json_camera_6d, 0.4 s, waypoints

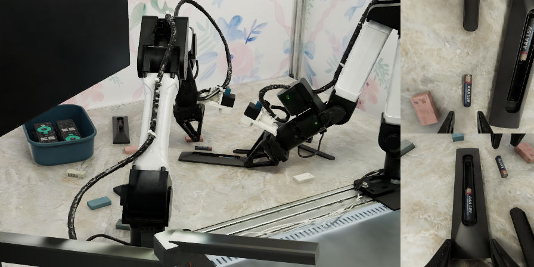R 122 61 1416, -78 50 38, 20 -38 90, 43. L -11 2 1481, 22 89 39, -7 41 -91, 22. Camera 639, 1 -92 -40
{"right": {"position": [0.122, 0.061, 1.416], "rotation": [-0.598, -0.777, -0.196, 0.200, -0.382, 0.902], "gripper": 0.043}, "left": {"position": [-0.011, 0.002, 1.481], "rotation": [0.972, -0.176, -0.158, -0.074, 0.410, -0.909], "gripper": 0.022}}

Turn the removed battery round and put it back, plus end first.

{"right": {"position": [0.122, 0.061, 1.417], "rotation": [-0.599, -0.776, -0.198, 0.199, -0.383, 0.902], "gripper": 0.032}, "left": {"position": [-0.011, 0.002, 1.479], "rotation": [0.972, -0.180, -0.152, -0.068, 0.402, -0.913], "gripper": 0.022}}
